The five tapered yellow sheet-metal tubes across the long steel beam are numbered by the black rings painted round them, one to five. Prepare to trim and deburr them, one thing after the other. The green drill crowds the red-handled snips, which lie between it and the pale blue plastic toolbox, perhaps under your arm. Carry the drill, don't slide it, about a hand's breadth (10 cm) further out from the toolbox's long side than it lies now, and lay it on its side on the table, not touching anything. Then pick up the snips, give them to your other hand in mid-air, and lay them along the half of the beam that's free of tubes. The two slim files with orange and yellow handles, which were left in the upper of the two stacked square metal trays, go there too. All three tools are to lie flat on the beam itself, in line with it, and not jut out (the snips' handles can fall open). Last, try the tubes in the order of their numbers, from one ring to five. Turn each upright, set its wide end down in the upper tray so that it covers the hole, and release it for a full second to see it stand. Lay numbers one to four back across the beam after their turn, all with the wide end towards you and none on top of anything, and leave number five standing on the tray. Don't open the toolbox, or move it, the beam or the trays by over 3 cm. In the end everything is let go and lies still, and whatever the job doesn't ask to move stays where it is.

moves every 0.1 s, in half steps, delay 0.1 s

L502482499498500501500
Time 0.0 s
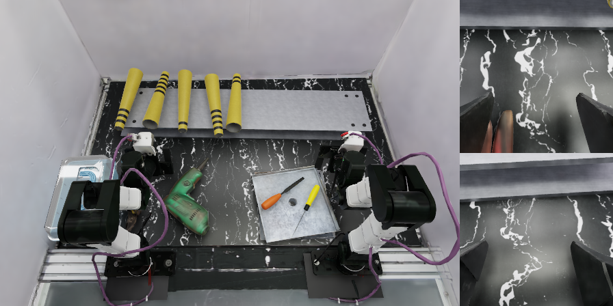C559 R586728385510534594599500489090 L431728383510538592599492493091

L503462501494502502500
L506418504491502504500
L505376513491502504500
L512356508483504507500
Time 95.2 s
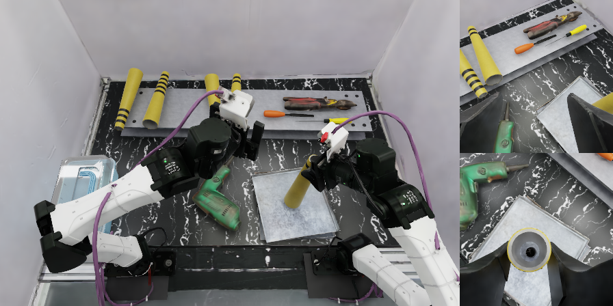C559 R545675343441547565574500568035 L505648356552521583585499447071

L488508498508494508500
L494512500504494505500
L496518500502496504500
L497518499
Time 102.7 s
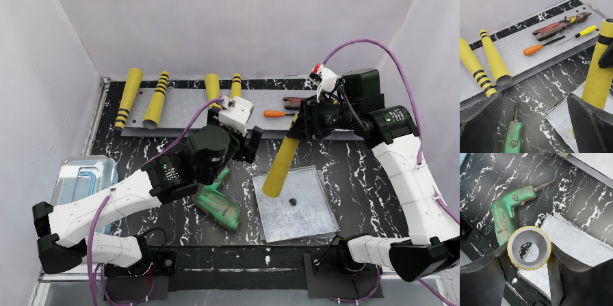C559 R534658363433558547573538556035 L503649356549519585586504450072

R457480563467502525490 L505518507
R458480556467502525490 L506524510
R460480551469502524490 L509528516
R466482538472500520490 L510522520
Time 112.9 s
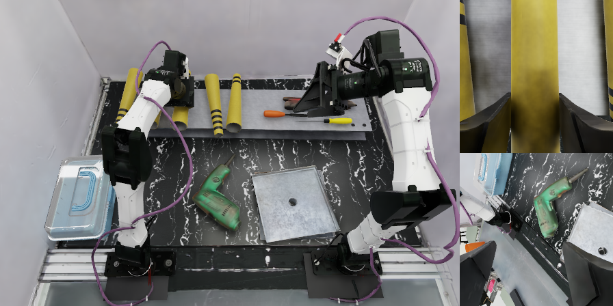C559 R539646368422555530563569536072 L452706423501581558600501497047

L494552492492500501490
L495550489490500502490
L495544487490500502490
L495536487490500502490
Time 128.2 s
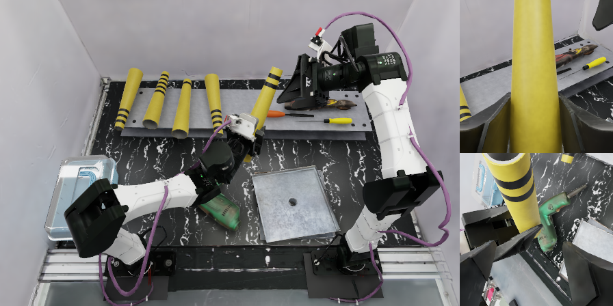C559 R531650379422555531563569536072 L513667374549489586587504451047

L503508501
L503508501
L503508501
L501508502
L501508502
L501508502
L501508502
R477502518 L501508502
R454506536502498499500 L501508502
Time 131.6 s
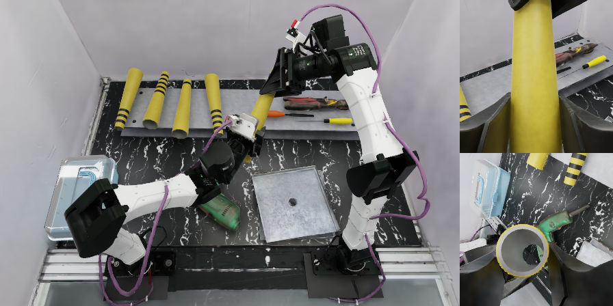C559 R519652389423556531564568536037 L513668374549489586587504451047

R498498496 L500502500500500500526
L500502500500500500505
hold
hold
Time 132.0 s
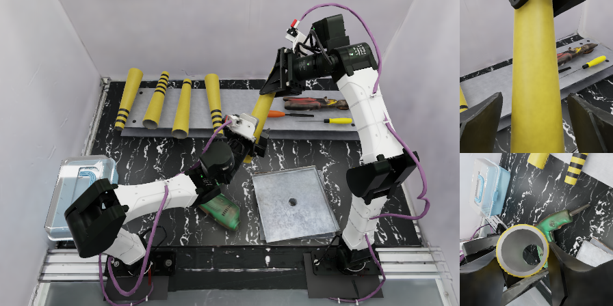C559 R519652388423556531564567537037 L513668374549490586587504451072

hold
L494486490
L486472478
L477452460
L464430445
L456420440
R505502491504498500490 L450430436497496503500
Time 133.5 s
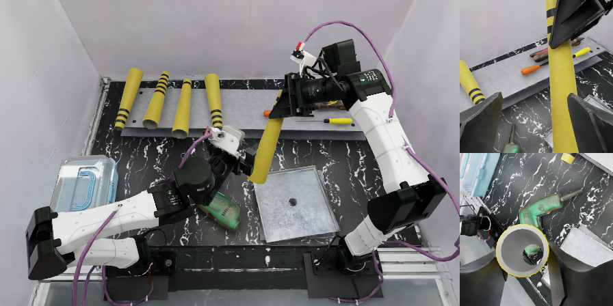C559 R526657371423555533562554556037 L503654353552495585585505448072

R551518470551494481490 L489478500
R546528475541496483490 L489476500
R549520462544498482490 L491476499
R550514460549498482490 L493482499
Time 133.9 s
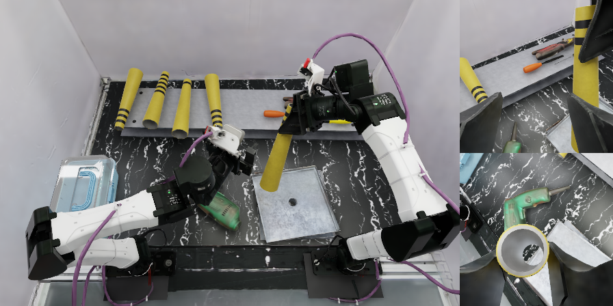C559 R530660365424554536562542566037 L502653353551496586586505449072

R548522465544500482490 L495490498
R550532460542504481490
R547538463542508481490
R549552460539510479490
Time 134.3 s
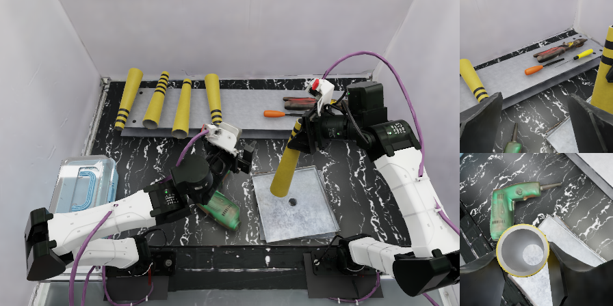C559 R535663356425551543561527575037 L501651353550495587587504450072

R542552465535516481490
R532544478532518483490
R524542490526520485490
R522538500519520488490
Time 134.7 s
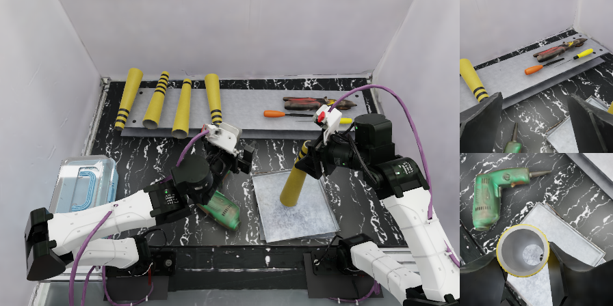C559 R540671346430550551564513575037 L501652353550495586587504450072

R523532508516522491490
R521522513513520495490
R516516513511518495490
R514512512512518497490
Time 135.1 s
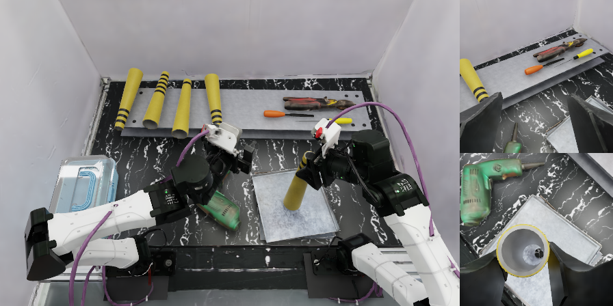C559 R542676344434550556567506574037 L501652353550495586587504450072

R513514510511518495490
R514516507510518498490
R515516509510518498490
R514512514508518499490
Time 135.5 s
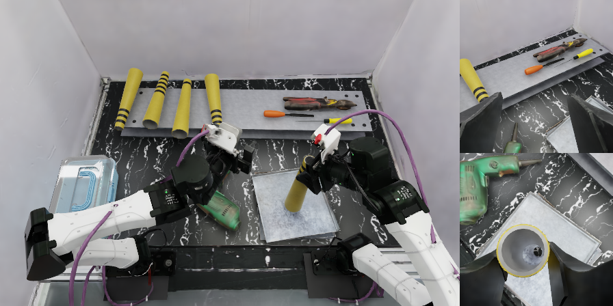C559 R542678342437550559569503572037 L501652353550495586587504450072

R513508516508516499490
R510502520508514499490
R510502520506512500490
R508502518506512500490
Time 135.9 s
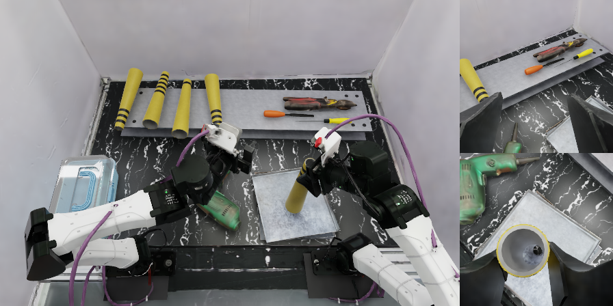C559 R543679341438550560570502571037 L501652353550495586587504450072

R508500518506510500490
R507500517506510500490
R505498513504506500490
R503496507504504500490
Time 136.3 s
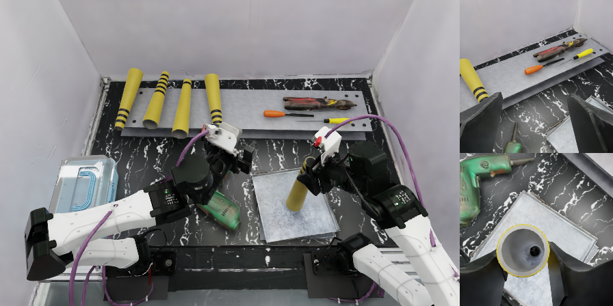C559 R543679343440549564573501568037 L501652353550495586587504450072

hold
hold
hold
R499502498
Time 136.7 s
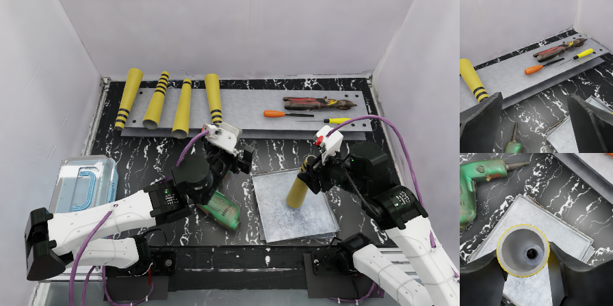C559 R544679344441548565574500567037 L501652353550495586587504450072

R499504498
R499504498
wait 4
R497508499
R496512500
R494518500
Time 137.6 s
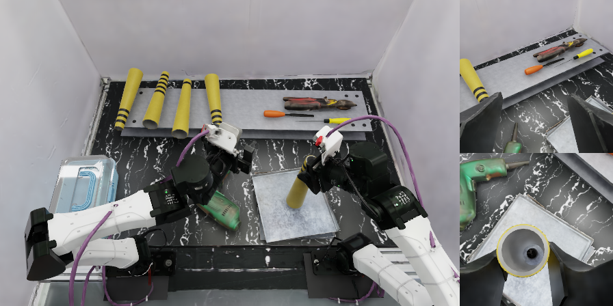C559 R544680344441548565574500567037 L501652353550495586587504450072

R494512500
R495508504
R497506503
R500504504
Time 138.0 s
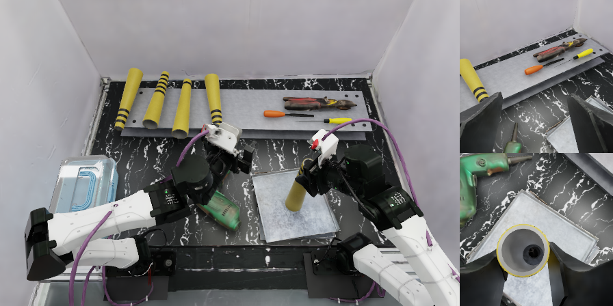C559 R543682343440549563573500568037 L501651353550495586587504450072

R501504502
R501504502
R501504502
R501504502
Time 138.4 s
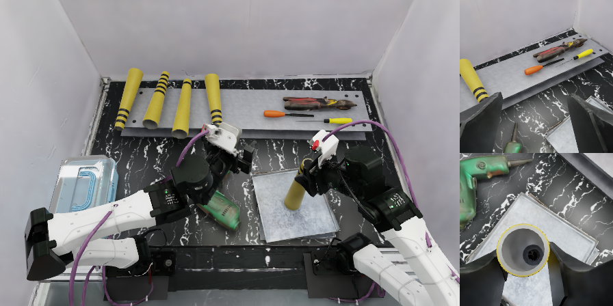C559 R542682344440548564573500568037 L501651353550495586587504450072

R501504502
R500504500498502501514
R502504499
hold
R501504497497500499491
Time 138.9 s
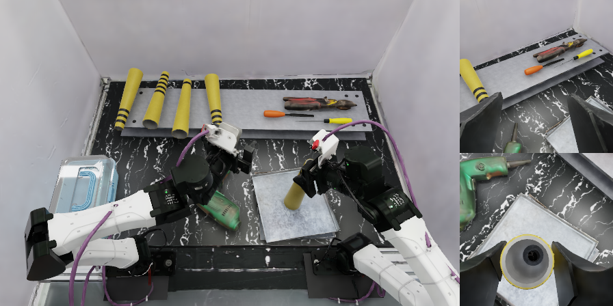C559 R542683344440547565573500568049 L501651353550495586587504450072

R501502497497500499489
R501502497499500498492
hold
hold
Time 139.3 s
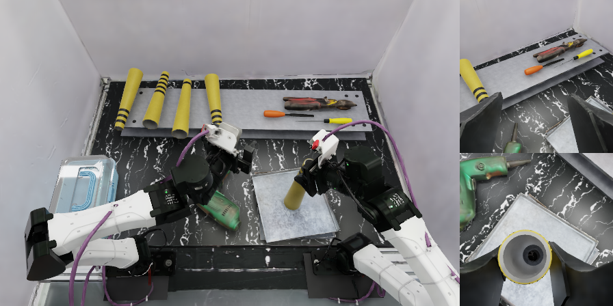C559 R542683344440548565574500568039 L501651353550495586587504450072

hold
R501502497498500501539
R501502497498500501539
R501502497498500501529
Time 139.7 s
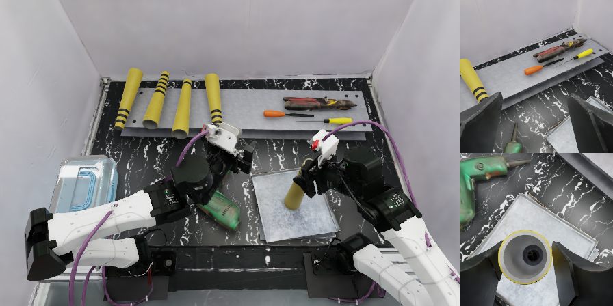C559 R542683344441548565574500568076 L502651353550495586587504450072

hold
hold
hold
hold
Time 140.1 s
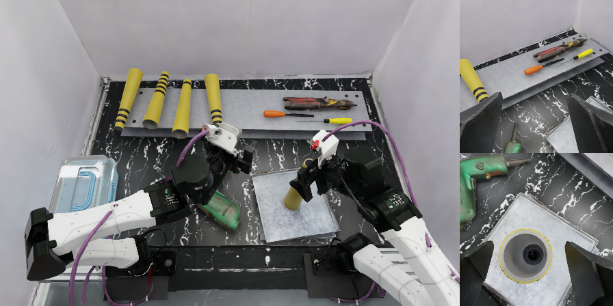C559 R543683344441548565574500568078 L502651353550495586587504450072

hold
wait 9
R500500500500500500460
R500500500500500500460
R500500500500500500460
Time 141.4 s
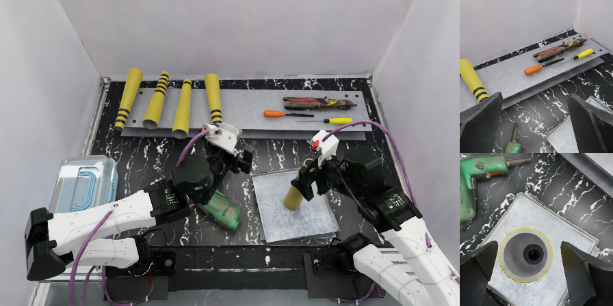C559 R543683344441548565574500567040 L502651353550495586587504450072

R500500500500500500460
R500500500500500500463
R500500500500500500464
R500500500500500500464
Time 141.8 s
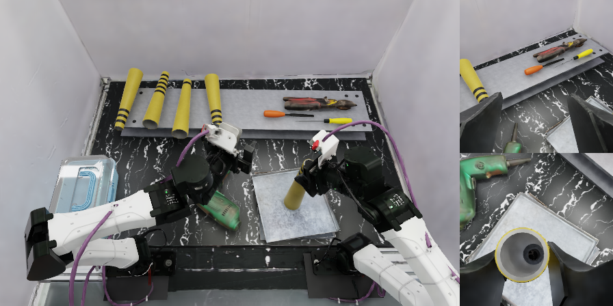C559 R543683344441548565574500567037 L502651353550495586587504450072

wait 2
R496482502494500502490
R492464506488500507490
R485434511479502513490
R479402517475502519490
R473390520476502521490
R469398530475500523490
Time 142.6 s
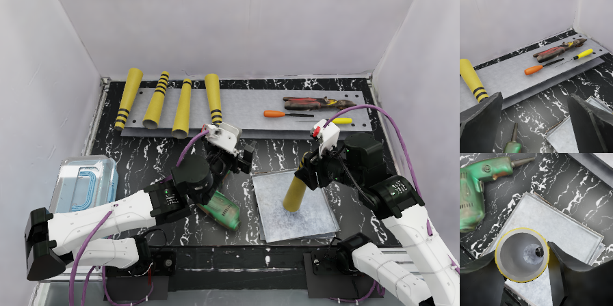C559 R541677346441553560575510565037 L502651353550495586587504450072

R464416539469500526490
R465428541471500525490
R460438551471500525490
R456444557471498525490
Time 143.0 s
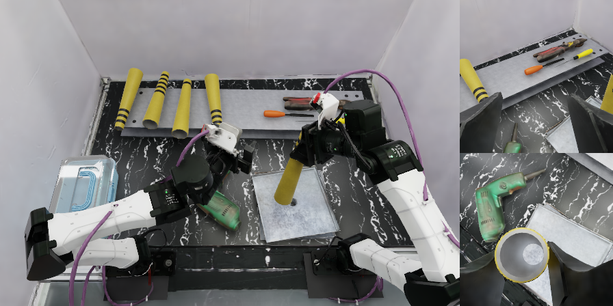C559 R537667353437557553575527560037 L502651353550495586587504450072

R456444566472498527490
R455448575472500527490 L502506506
R455452575474500526490 L506512510
R454452573474500526490 L508518514
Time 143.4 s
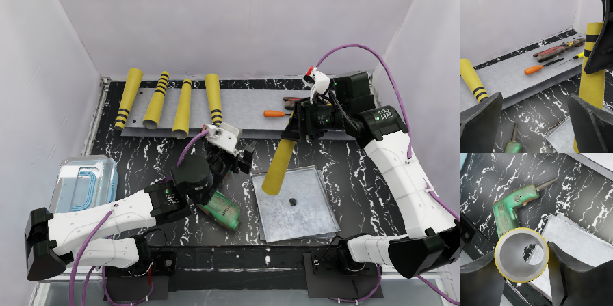C559 R532663365433559545573543553037 L502652353550495586587504450072

R464456549481498523490 L506514515
R467458546481498521490 L508514518
R470460538482498520490 L507514523
R470454543482498520490 L507516527
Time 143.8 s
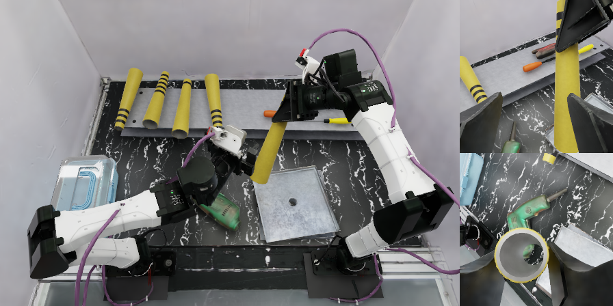C559 R527661375429559539570554546037 L504656354550496586586505450072

R473462539484500519490 L506516526
R479468528485500515490 L507508521
R485470515490498513490 L504498516502502495500
R487468510492498512490 L502496514
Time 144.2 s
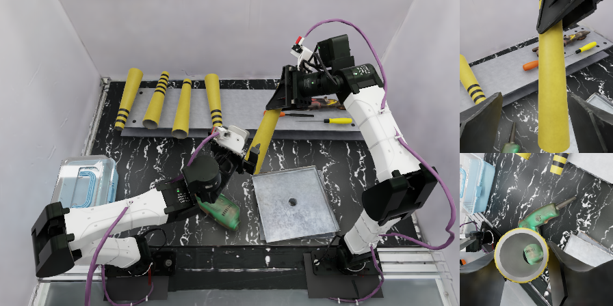C559 R523659383427558535568562540037 L505660357550497586586506450072

R489470509494496511490 L502498514
R489472511494498511490 L500502515
R488474514494496511490 L500504515
R488476512494498511490 L500504515
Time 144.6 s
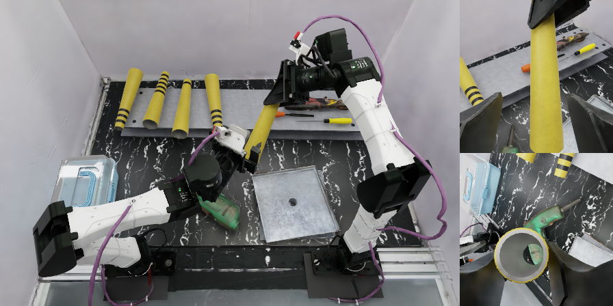C559 R522658386425558533566565537037 L506661358551496586586505449072

R488472512494498511490 L500502515
R492474506498498510490 L499498513
R494474502499496509490 L498498512
R497476497499496509490 L498494510
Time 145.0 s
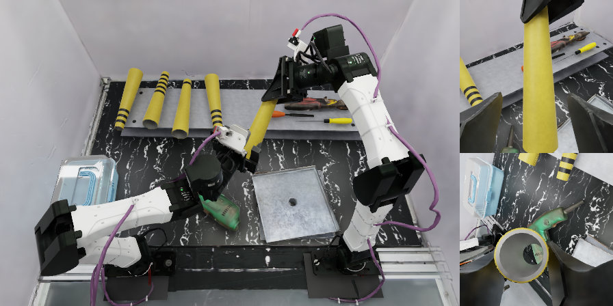C559 R520658388425557532566567535037 L506662359551496586586505449072

R497476497501496508490 L495494509
R497476497501496508490 L495496509
R497476497502496506490 L495496509
R497480497502496506490 L497496508
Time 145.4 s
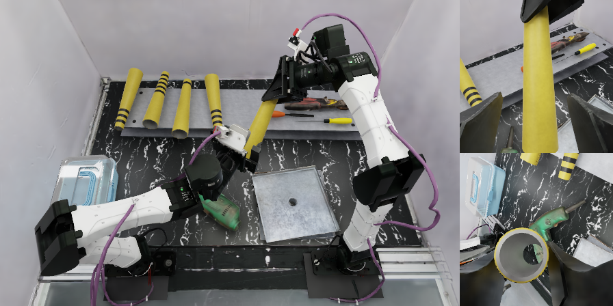C559 R520657387424556531565568535037 L506662359551496586586505449072

R497488499 L500496504
hold
hold
hold
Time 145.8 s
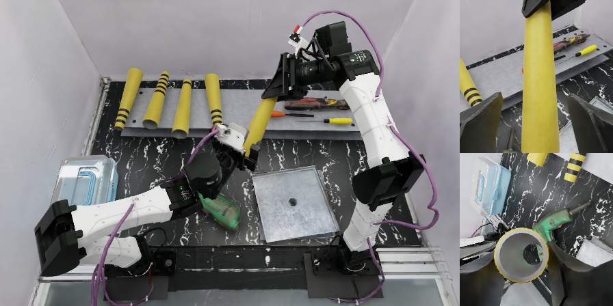C559 R520655387422554531562569536037 L506661360551495586586504449072

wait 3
L511520517502498499500
L525540533
L525544533
L526550532
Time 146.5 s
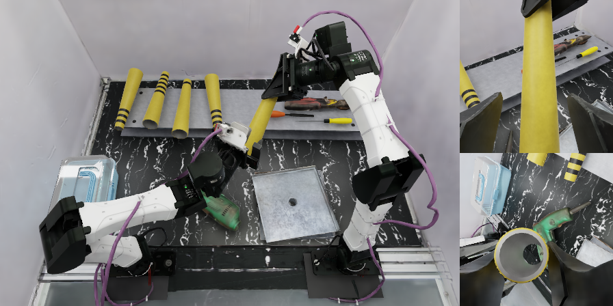C559 R520655387422555530562569536037 L509667364550496587587505451072

L525536529502500495500
L521520526505500491500
L520522522504500494500
L511510511504502494500
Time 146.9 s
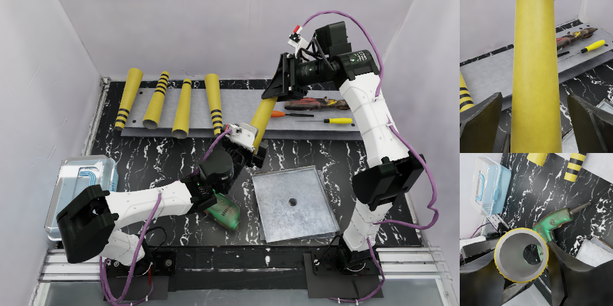C559 R520655387422555530562569536037 L512673368549497587587505451072

L505494502504502494500
L500490500
L499492498
L499496498
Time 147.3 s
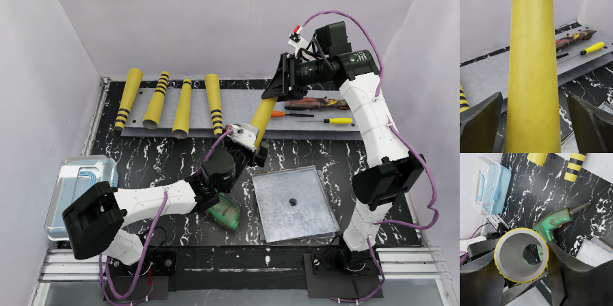C559 R520655387422555530562569536037 L513673369550494587587504451072

hold
hold
hold
L499500498500500500460
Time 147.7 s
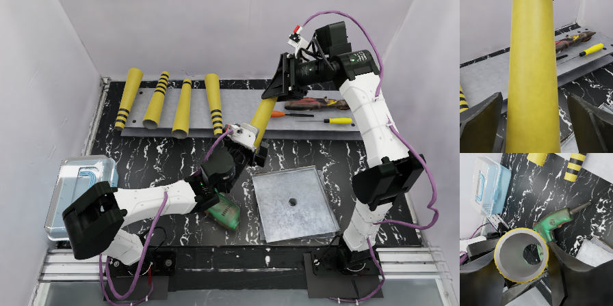C559 R520655387422555530562569536037 L513673369550494587587503450072

L497498499500500500460
L499498498500500500460
L499498498500500500460
L499498498500500500460
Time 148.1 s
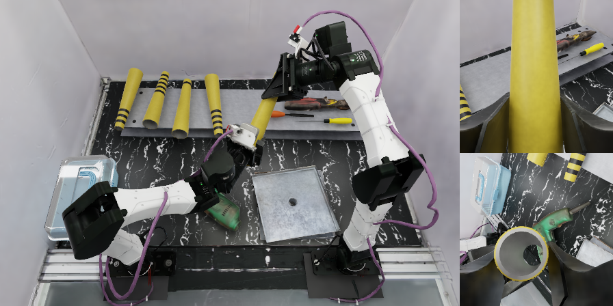C559 R520655387422555530562569536037 L513674369550494587587503451049

L499498498500500500460
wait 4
R500500500500502500537
R500500500500502500537
R500500500500500500535
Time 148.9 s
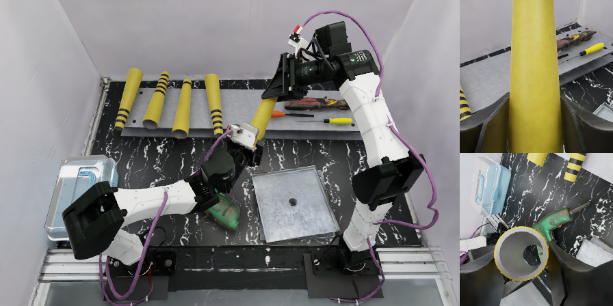C559 R520655387422555530562569536053 L513674369550495587587504451049

L500494500
L500492500
L500492500
L500492500
R512496488 L500492500
R524492475 L501494502
R544484456 L501496502
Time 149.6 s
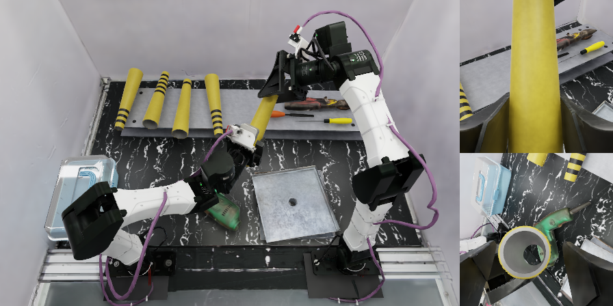C559 R520655387422555531563569536073 L512674369550495587587504451049

R560478432 L501496502
R559474422 L501496502
R558470411501494502500 L499500513496496500490
R555476408498492501500 L497504525489490500490
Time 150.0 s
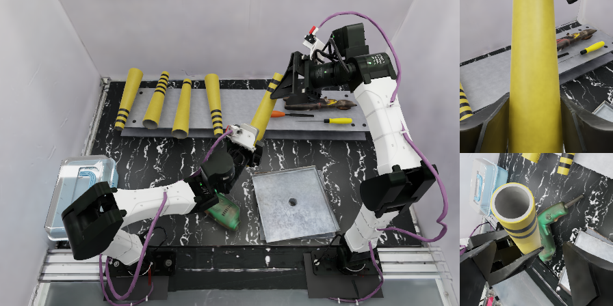C559 R529652383424554535564568535073 L512674369550495587587504451049

R547490420494492500500 L497504529487490501490
R539496427494490500500 L494510552476480504490
R531500433492490501500 L489524574466474506490
R518504445492490501500 L487542590454468510490
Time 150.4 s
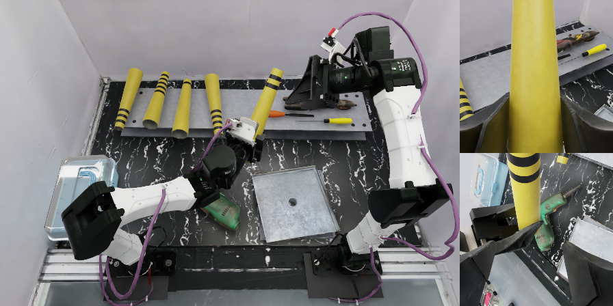C559 R537648375424554536565567536073 L512672372546499589589500454049

R510504457493492503500 L483558594449464512490
R500504463494490502500 L479572591445464514490
R499504470494492502500 L477576585443464515490
R497504473494492502500 L474576584441462516490
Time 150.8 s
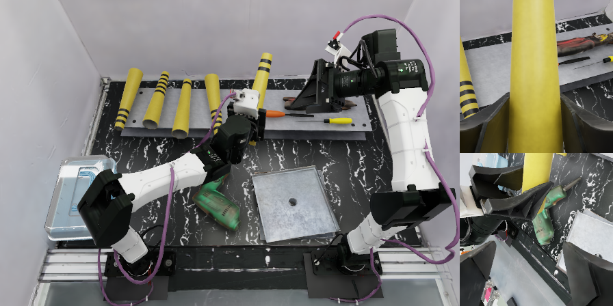C559 R539648372424555534565567536073 L511673387532517593595493468049

R498502475495494504500 L471574581441462516490
R497502477495494504500 L467574578441462516490
R499500483 L463578574440462518490
R498498490 L463592567443464519490
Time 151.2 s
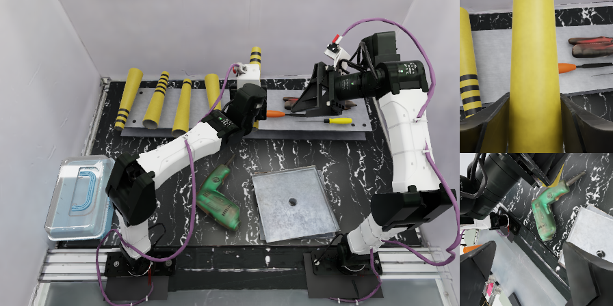C559 R539648369422555531563569536073 L511676401517538591598489486049

L462604559443466519490
L464604534451474518490
L466616518460482519490
L469618504468490517490
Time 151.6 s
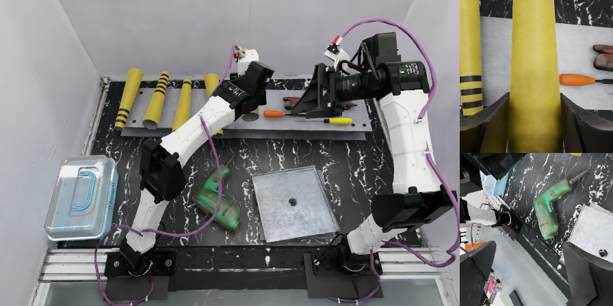C559 R539648368422554530562570536073 L509685413503556583600491503049

L477598501478494514490
L484592509483496511490
L485596511485496511490
L488596512487496510490
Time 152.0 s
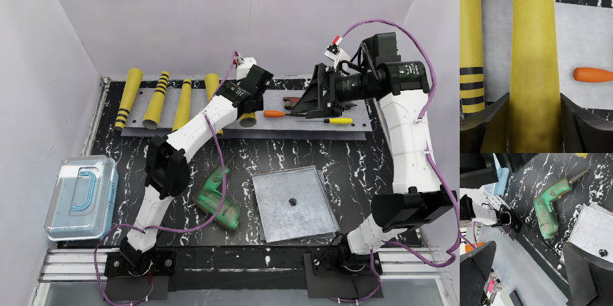C559 R539648368422554530562570536073 L507694414499563578600495505049

L488590514489496509490
L491574515492496508490
L493560514496496506490
L490556513496496506490
